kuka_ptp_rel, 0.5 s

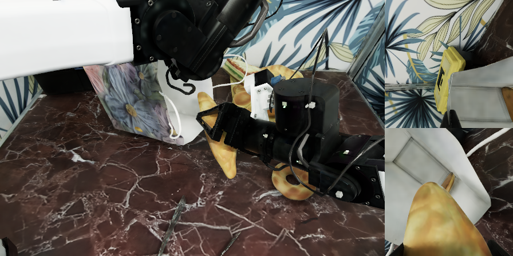R joints 43 73 33 17 -3 46, 280 -25 176, 63 68 -39, 29 -66 -69, 73. L joints -53 98 92 -39 -63 33, 374 62 308, 90 27 -33, -24 -32 -92, 2. Camera -36 11 511, 67 2 -74, 4 -100 1

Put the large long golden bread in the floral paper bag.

R: PTP_REL {A1 0.44, A2 15.59, A3 13.24, A4 0.67, A5 -0.10, A6 0.29}
R: GRIP(71.1)
L: PTP_REL {A1 0.00, A2 0.00, A3 0.00, A4 0.00, A5 0.07, A6 0.00}
L: GRIP(0.0)
